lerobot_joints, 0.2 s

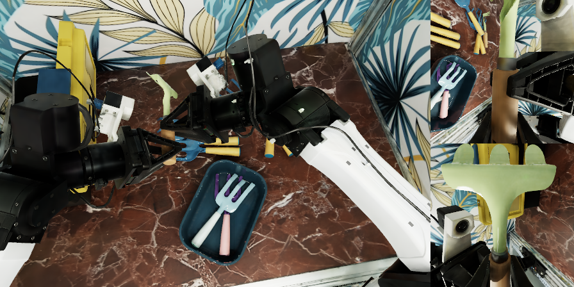R joints 28 106 108 -36 -48 60, 375 43 323, 11 91 -39, -2 -39 -92, 22. L joints -22 88 92 -45 43 -51, 329 48 320, 23 -84 -49, 2 -50 87, 23. Camera 145 1 757, 39 -6 -92, -16 -99 0
{"right_j1.pos": 28.3, "right_j2.pos": 106.4, "right_j3.pos": 107.5, "right_j4.pos": -36.2, "right_j5.pos": -48.4, "right_j6.pos": 59.8, "right_grip.pos": 24, "left_j1.pos": -22.3, "left_j2.pos": 88.1, "left_j3.pos": 91.6, "left_j4.pos": -45.4, "left_j5.pos": 43.3, "left_j6.pos": -51.3, "left_grip.pos": 26}

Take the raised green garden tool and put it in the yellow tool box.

{"right_j1.pos": 28.3, "right_j2.pos": 106.4, "right_j3.pos": 107.5, "right_j4.pos": -36.2, "right_j5.pos": -48.3, "right_j6.pos": 59.8, "right_grip.pos": 0, "left_j1.pos": -22.2, "left_j2.pos": 88.1, "left_j3.pos": 91.8, "left_j4.pos": -45.9, "left_j5.pos": 43.4, "left_j6.pos": -51.4, "left_grip.pos": 0}
